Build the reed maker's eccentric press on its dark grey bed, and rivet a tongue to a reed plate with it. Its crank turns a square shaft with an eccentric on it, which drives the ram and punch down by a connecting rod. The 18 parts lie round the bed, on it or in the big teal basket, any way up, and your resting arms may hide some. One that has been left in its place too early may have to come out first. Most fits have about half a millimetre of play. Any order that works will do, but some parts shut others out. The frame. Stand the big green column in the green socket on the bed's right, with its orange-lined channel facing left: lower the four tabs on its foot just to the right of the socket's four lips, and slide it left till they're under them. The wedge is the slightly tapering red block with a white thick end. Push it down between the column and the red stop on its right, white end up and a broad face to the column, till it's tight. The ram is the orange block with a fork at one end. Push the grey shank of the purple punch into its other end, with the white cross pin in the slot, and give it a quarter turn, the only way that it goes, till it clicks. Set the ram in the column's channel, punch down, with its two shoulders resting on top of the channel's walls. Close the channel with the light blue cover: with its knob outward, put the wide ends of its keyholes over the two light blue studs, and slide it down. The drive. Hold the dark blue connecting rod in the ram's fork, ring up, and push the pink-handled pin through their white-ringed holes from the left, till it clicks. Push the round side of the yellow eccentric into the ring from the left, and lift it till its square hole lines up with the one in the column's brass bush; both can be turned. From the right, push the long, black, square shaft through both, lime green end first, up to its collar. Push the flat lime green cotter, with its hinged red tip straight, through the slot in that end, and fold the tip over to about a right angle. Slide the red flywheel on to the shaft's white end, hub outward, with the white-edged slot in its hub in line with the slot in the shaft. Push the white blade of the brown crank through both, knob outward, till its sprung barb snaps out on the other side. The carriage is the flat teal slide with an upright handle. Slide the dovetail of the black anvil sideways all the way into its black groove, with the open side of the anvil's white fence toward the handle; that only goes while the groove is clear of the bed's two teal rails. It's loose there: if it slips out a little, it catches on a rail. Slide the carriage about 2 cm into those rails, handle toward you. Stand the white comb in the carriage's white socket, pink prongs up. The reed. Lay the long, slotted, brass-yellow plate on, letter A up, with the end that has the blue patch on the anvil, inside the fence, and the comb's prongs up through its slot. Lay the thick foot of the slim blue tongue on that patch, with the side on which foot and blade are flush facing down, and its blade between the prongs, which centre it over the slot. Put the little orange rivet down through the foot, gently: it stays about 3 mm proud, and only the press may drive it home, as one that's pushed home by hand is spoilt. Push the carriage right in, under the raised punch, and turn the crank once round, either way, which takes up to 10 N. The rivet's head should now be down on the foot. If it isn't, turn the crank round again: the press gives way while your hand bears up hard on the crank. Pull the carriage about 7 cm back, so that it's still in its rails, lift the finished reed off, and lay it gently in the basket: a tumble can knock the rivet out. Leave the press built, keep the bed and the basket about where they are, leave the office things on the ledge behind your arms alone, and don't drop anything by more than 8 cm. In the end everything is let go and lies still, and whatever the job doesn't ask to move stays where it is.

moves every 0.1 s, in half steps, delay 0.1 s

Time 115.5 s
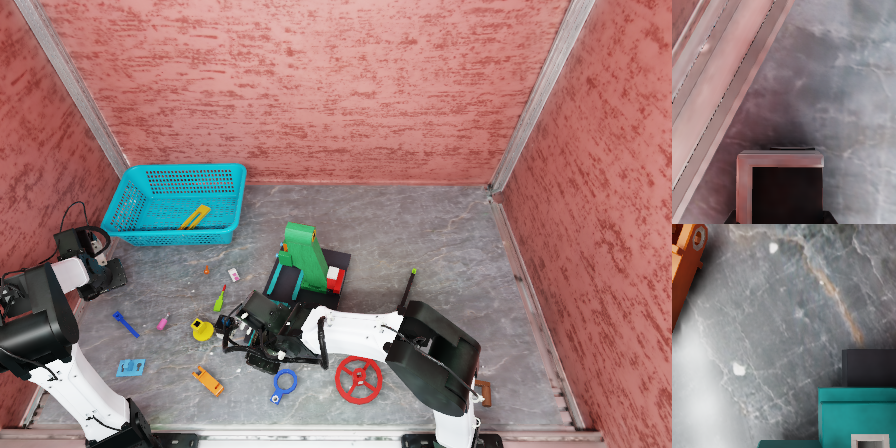C551 R457706327451587511522500597022 L357716378477587545589500546033

hold
hold
hold
L503478498499502498500
L508454494
L524434493500518500500
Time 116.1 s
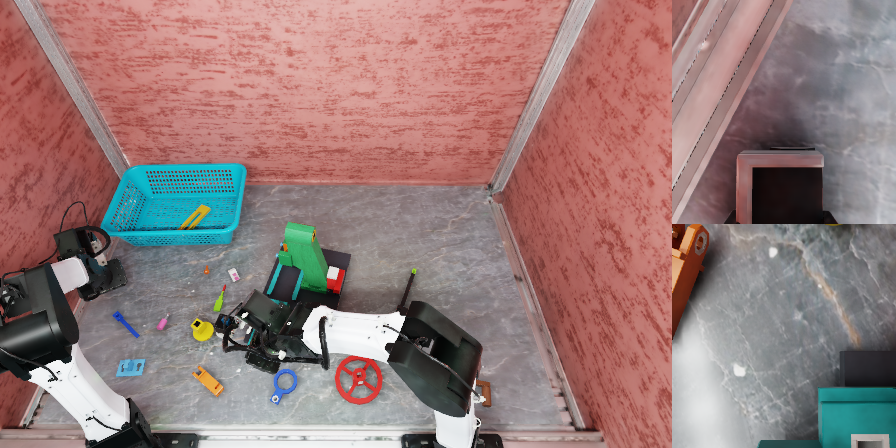C551 R457705327451587511522500597022 L358715377478588542589500546033

L534412504504530502500
L542420516511544505500
L548438521512552504500
L558462519509558503500
L565476515507562503500
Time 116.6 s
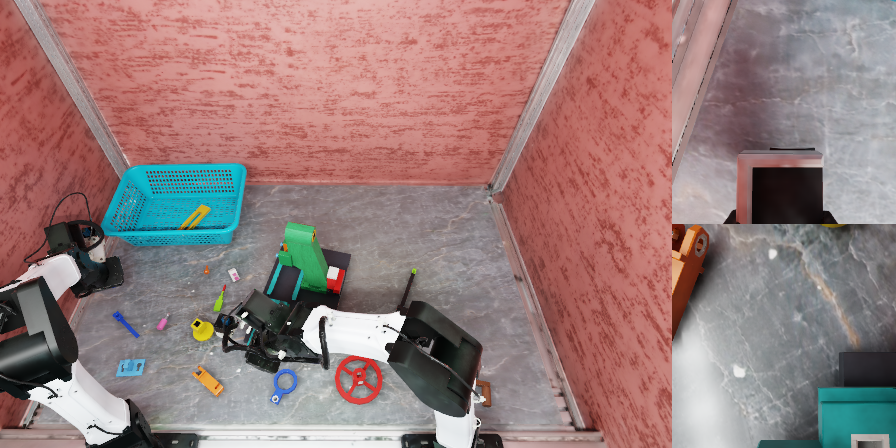C551 R457705327451586511522500597022 L365706375488588545596500527033

L568478512508562502500
L570476511508562502500
L573478509508562502500
L575480508508562502500
L577480507510562501500
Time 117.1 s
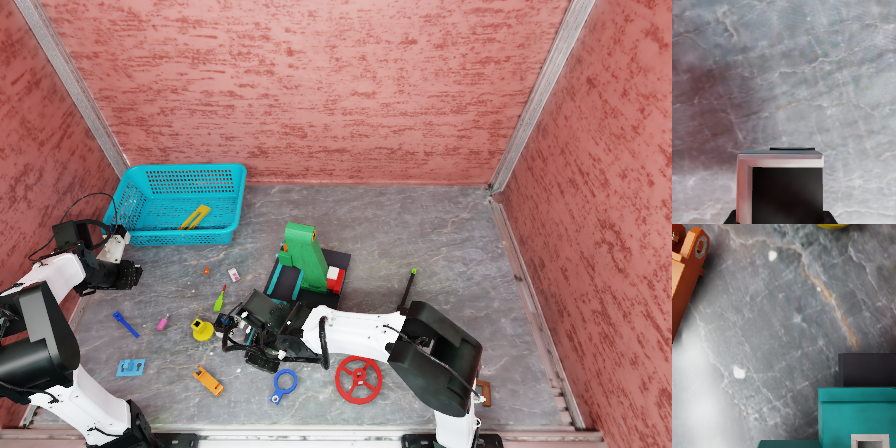C551 R457705327451586511522500597022 L377704374504589545600499492033

L575480505510562501500
L577480504510562501500
L579482503509562499500
L582480504511562498500
L582478504511562498500
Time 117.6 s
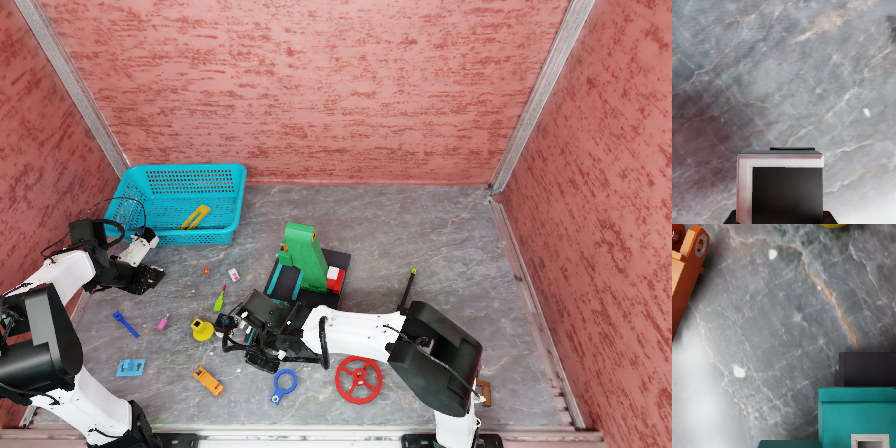C551 R457705327451586511522500597022 L390704372520589540591499458033

L582476508512562497500
L583472510512562497500
L581472511514562496500
L583476510511560495500
L585484506508560494500
